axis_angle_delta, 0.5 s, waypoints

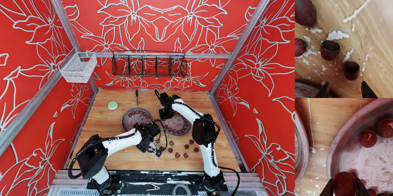R 402 -69 71, 9 9 -99, 19 -98 -7, 29. L 195 69 60, 13 -5 -99, -78 61 -14, 48. Camera -92 60 861, 66 0 -75, 1 -100 1

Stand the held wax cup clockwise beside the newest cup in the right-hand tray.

right position: -0.5 -0.6 -0.4; rotation: -0.80 0.44 -0.41 3.8; gripper: 2.3
left position: -0.1 0.4 0.1; rotation: 1.00 -0.02 0.03 2.0; gripper: 4.7
